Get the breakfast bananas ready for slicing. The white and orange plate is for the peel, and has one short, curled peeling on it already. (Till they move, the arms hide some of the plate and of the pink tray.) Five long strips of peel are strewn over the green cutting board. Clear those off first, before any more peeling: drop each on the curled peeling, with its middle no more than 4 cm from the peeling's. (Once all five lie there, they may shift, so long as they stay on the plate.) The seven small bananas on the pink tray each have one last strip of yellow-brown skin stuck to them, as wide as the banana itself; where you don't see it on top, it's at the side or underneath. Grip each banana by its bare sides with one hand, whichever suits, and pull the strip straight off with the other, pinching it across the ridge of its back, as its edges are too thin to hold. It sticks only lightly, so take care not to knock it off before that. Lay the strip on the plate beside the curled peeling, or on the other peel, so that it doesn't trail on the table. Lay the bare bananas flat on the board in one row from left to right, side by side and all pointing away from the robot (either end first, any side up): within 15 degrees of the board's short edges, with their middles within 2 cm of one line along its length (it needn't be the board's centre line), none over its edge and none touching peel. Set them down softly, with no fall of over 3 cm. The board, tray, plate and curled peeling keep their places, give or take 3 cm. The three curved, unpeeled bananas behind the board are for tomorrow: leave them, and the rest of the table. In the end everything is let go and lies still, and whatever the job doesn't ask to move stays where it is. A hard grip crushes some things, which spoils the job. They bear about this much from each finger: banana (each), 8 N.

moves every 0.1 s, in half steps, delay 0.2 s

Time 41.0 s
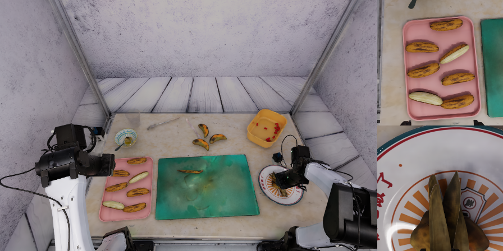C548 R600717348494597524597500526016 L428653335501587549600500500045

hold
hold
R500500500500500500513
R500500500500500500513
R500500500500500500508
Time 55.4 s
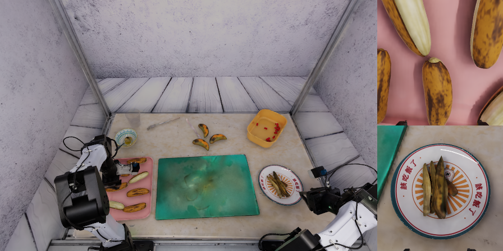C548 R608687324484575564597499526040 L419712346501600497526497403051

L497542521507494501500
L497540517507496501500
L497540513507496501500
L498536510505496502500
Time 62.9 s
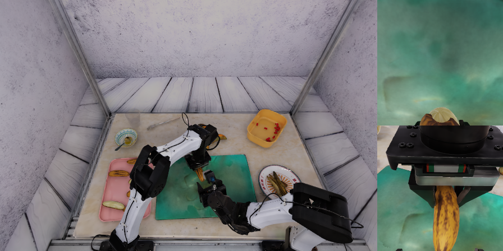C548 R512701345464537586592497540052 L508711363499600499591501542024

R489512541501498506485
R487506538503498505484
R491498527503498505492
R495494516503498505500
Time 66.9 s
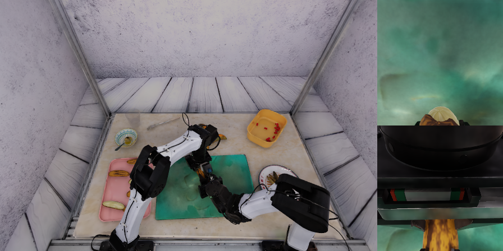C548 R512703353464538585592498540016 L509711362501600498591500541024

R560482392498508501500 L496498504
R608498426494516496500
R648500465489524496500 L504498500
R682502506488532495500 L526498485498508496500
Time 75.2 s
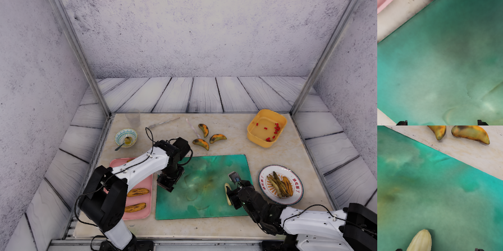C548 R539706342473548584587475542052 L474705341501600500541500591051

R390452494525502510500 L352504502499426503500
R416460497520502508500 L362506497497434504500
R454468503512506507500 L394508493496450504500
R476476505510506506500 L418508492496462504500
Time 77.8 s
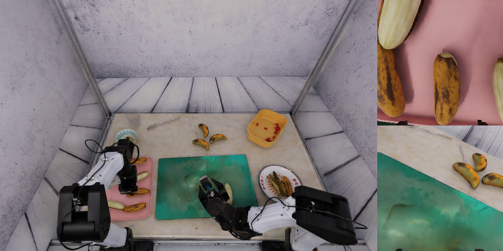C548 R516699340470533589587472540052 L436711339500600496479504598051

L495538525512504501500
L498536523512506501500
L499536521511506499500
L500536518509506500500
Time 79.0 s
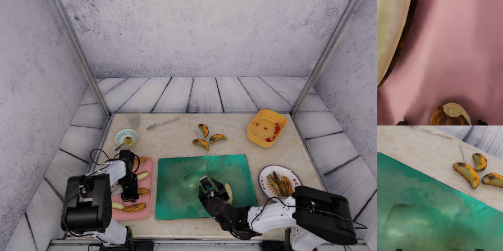C548 R516699340470533589587472540052 L435725338500600498479502598051

L503498510504504500500
L501498506
L502498504502504499472
L501498502502502499472
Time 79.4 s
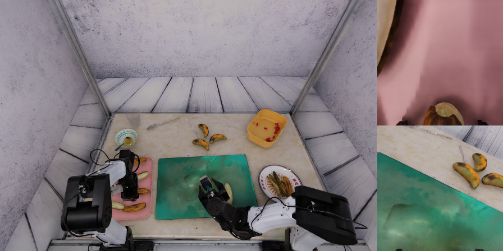C548 R516699340470533589587472540052 L435725339500600500479500598051

L501500502502500499485
hold
hold
hold
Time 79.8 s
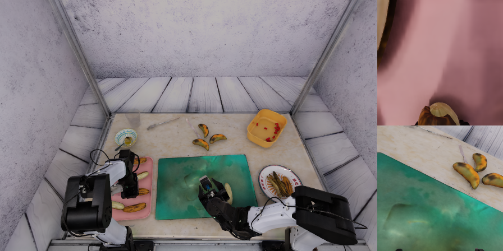C548 R516699340469533589587472540052 L435725340500600501480499598024

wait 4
L502476499
L502452499
L513408503500506500500
L525374510500512500500
L574396523497538499500
L619436524491562500500
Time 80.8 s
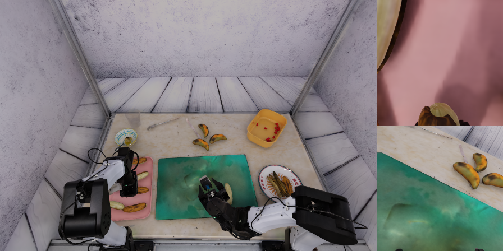C548 R516699340470533589587472540052 L436715342500600504482496598024

L648482520486580503500
L654504526485584505500
L651506539491584504500
L652502550495586503500
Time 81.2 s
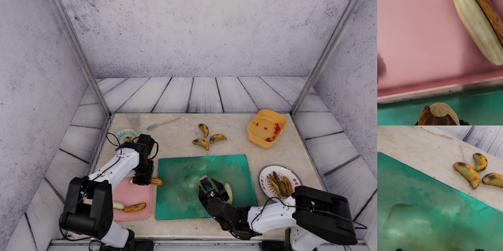C548 R516699340470533589587472540052 L459708347500600502522498598024

L654500553496588502500
L653502551496590502500
L643504545495586503500
L633506539493584504500
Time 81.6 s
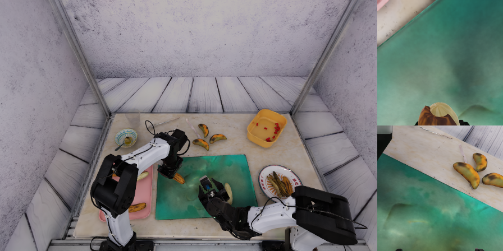C548 R516699340470533589587472540052 L486709357501600502563498578024

L600506526494568505500
L572506515492554506500
L530504498492534506500
L508504494492520506500
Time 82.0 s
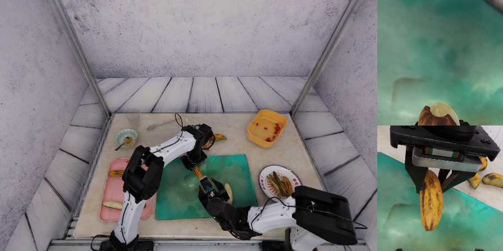C548 R516699340470533589587472540052 L507710364502600503587497549024

L496504491494510505500
L497504495493506504500
L499504498495502503500
hold
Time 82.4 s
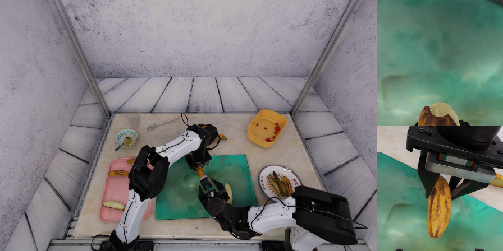C548 R516699340470533589587472540052 L508710363501600501591499542024

hold
hold
hold
hold
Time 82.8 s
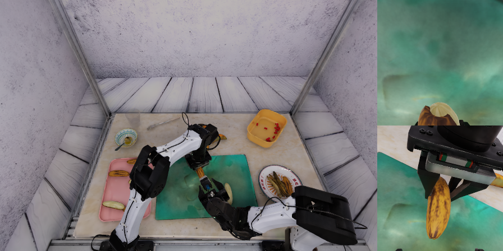C548 R516699340470533589587472540052 L508710363500600499591501542024

hold
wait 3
R490506516
R481510529502504499500
R475512548
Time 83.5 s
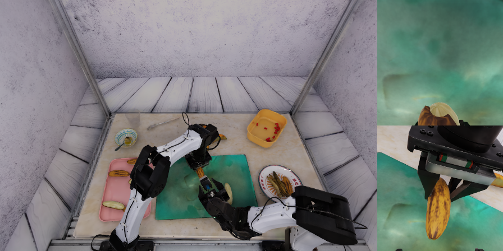C548 R515700340470534589587471540052 L508710363499600499591501542024

R474500560504504504500
R481494561504502509500
R483494555504500509500
R486494547504498509500
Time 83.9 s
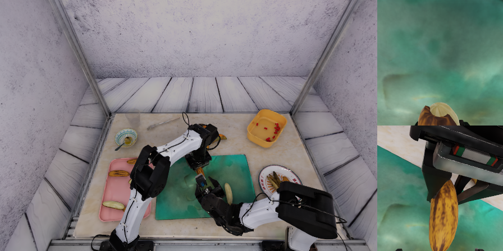C548 R513705347473535589587468539052 L508710363499600499591501542024

R486494543504498509500
R488490530504498509500
R488484521504498509500
R491482513504498507500
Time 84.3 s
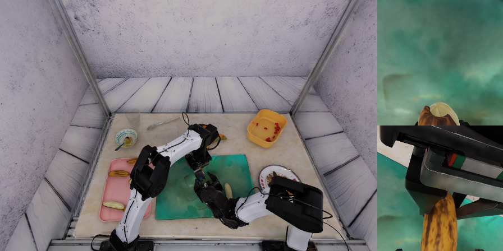C548 R512707352472535589587469539052 L508710363499600499591501542024

R493482512504500507500
R495484513504502507500
R497484513504502507500
R498486510503502505500
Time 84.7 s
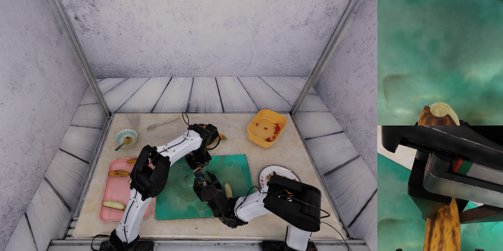C548 R511706353470535589586470540052 L508710363499600499591501542024

R498492505
R499496503501500502463
R500498500501500502463
R500498500500500500480
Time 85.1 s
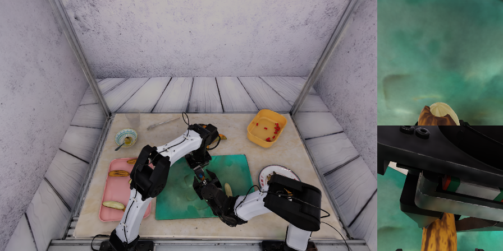C548 R511705354470533590587471539035 L508710363499600499591501542024

hold
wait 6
R504484496
R505468493
R518458464
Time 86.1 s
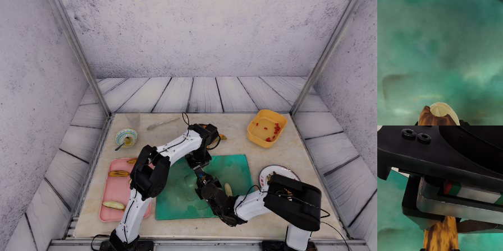C548 R510705354470533590587471540016 L509710363500600499591501542024

R526450440 L496500502
R544454409503502505500 L489502505505500506500
R557464389505504506500 L483504520511500508500
R604492422494508505500 L485504519510500506500
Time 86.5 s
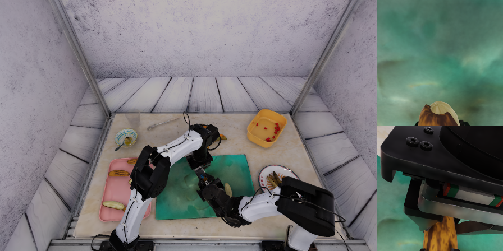C548 R513698347468534589586471542015 L510710360502600496591500541024

R643516460480512501500 L493504504
R675522502471514501500 L515502481498510501500
R675524520464508504500 L535496463497518499500
R669546517458500501500 L566492436497532499500
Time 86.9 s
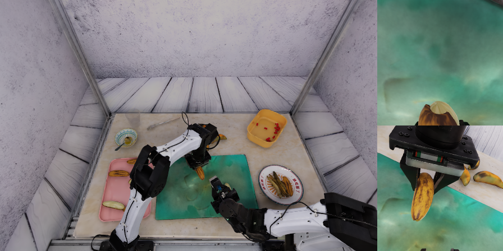C548 R531693338470534589589478539015 L508711364499600500591501542024

R657566502454490496500 L591488413496544497500
R641586479452478493500 L605486397496550497500
R630596465451470495500 L607484396496552497500
R614602450451464500500 L583504419495540498500
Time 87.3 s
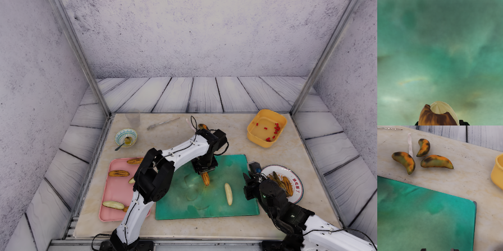C548 R565690347481541589596489526015 L519710353498600501597501524024

R595598444454458507500 L558524438496530500500
R543592447467452514500 L528542462494516501500
R505580460484450517500 L513548482495508498500
R470556479504454512500 L508546489495504498500
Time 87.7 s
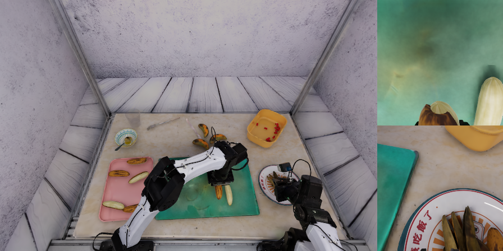C548 R595707342487564575598495521015 L530712342499600501600501506024

R468546489512466505500 L509542491
R468530494513476503500 L513538494
R478510500513482503500 L512536492
R483498502511488504500 L512526492
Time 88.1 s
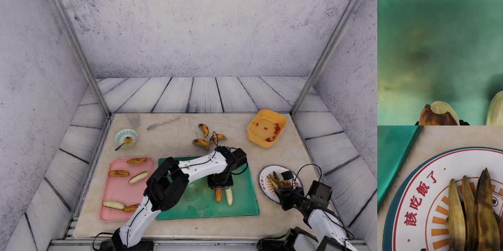C548 R593717339472567569593501536015 L530719342498600501600502505024

R483500497507490505500 L509516491
R481502494504492507500 L509506491
R480506492500494509500 L508504489
R482506491499496507500 L505504488
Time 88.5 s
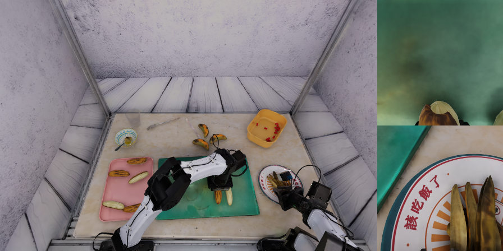C548 R593715340471563572592497540015 L530722342498600501600502505024

R488506493498498505500 L505504488
R491504495 L505504488
L504502489
L503502492
